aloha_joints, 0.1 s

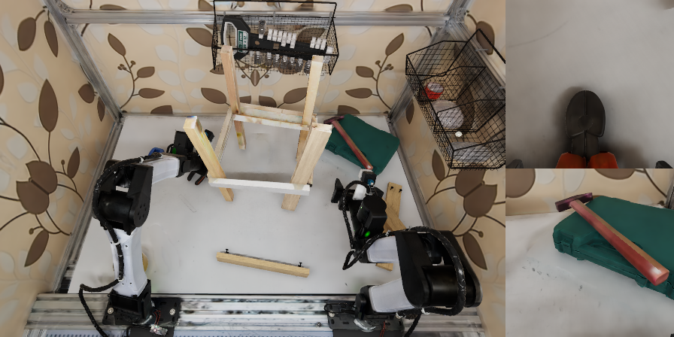R joints 2 87 13 59 6 3, 361 -310 102, 97 -7 -25, -8 -100 -4, 93. L joints -11 121 74 -5 11 14, 495 175 20, 56 -31 -77, -49 -87 0, 74. Camera -98 -1 873, 55 1 -83, 2 -100 0
[-0.185, 2.114, 1.287, -0.093, 0.195, 0.252, 0.79, 0.029, 1.510, 0.223, 1.036, 0.097, 0.052, 1.00]

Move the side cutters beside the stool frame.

[-0.184, 2.112, 1.278, -0.079, 0.184, 0.242, 0.80, 0.029, 1.510, 0.223, 1.036, 0.097, 0.052, 1.00]
